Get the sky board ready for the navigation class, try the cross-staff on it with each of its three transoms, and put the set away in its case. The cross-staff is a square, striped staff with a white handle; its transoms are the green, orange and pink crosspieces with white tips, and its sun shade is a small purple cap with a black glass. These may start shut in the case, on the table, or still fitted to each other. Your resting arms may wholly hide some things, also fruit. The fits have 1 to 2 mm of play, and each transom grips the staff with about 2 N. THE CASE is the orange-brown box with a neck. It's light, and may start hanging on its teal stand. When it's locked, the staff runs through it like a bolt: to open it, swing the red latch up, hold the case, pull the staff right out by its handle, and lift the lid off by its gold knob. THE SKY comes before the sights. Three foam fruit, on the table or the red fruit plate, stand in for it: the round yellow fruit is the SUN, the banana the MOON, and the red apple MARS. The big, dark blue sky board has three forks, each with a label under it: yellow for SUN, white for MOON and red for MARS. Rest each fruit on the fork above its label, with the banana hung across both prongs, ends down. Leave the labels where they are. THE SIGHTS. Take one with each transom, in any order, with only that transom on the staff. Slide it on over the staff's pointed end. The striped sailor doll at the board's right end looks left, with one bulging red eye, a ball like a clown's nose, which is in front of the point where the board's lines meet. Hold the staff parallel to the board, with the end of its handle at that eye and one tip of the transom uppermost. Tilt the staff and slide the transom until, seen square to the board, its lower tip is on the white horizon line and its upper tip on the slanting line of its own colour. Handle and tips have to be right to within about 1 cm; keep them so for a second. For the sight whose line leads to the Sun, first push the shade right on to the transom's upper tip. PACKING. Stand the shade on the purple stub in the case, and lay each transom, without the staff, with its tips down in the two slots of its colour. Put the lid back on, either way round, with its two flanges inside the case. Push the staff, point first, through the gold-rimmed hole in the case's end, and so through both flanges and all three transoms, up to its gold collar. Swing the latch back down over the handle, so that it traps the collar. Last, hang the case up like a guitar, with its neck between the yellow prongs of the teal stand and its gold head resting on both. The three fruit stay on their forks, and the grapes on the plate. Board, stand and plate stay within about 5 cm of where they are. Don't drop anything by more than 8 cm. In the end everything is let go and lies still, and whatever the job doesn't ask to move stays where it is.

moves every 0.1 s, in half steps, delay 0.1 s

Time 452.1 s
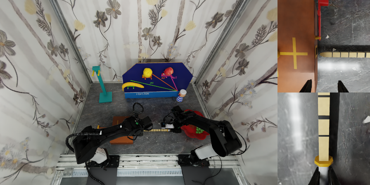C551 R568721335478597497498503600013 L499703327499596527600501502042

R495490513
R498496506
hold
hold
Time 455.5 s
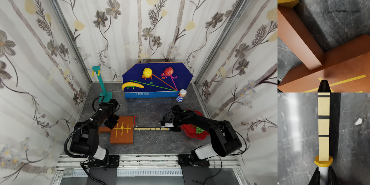C551 R567720337477597499499501600013 L457710338502600491551506586000

L498514480491494496500
L499514478491496496500
L498510480492496499500
L501504487494498498500
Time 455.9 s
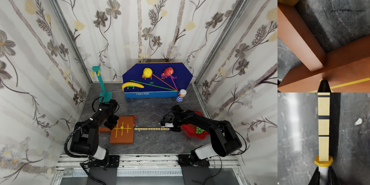C551 R567720337477597499499501600013 L456711337503599490550507586000

L500502494
L500500496
L498500495
L500500496
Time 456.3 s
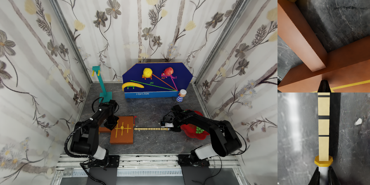C551 R567720337477597499499501600013 L457711336505599489549508587000

L500500496
L500500496
L500500496
hold
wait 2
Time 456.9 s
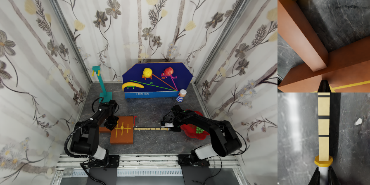C551 R567720337477597499499501600013 L457711335504599488549508587000

L500502500
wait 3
L500514500
L500518500
L501518503
L501522503
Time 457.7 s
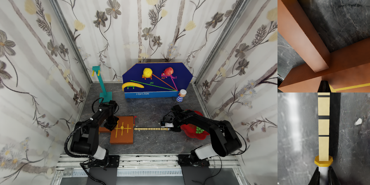C551 R567720337477597499499501600013 L457712335504599487549509587000

L502528501
L502534501
L502534501
L502538501
L500542500
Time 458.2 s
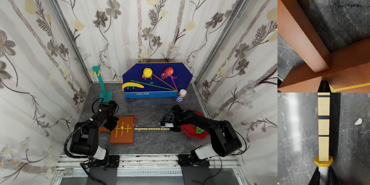C551 R567720337477597499499501600013 L456712335505599488549508587000

L501546498
L500548496
L502550496
L501552498
L501554498
